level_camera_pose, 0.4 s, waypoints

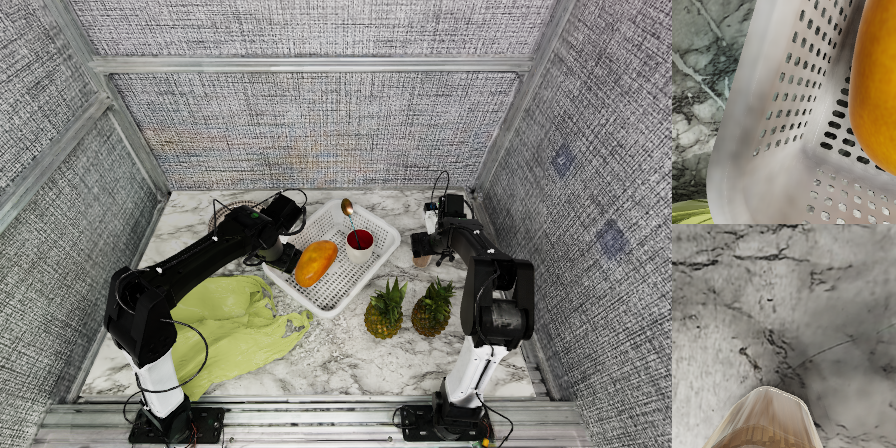R 271 792 568, -5 89 45, 99 -1 13, 85. L -163 721 483, -6 93 35, 92 19 -35, 88. Camera 868, 0 77 64, 100 0 0
R568698392495589545599499513085 L459680371494593535592519465088

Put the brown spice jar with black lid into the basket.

R566700391494590544599500514085 L442669373490592538597518482089
